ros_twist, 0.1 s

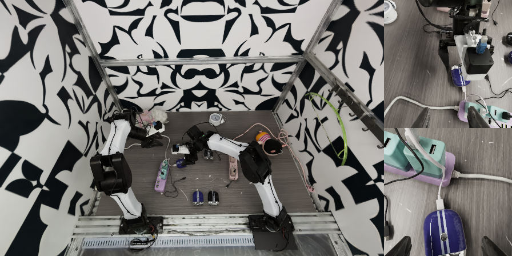R 320 117 69, -8 62 -78, 99 16 2, 73. L 347 224 208, 9 -75 -66, -99 -13 1, 38. Camera -121 67 901, 62 -1 -78, -1 -100 0

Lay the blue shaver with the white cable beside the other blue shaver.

right_twist: {linear: {x: 0.014, y: 0.035, z: -0.065}, angular: {x: 0.03, y: -0.02, z: 0.24}}
right_gripper: {position: 0.074}
left_twist: {linear: {x: 0.000, y: 0.000, z: 0.000}, angular: {x: 0.00, y: -0.03, z: 0.00}}
left_gripper: {position: 0.038}
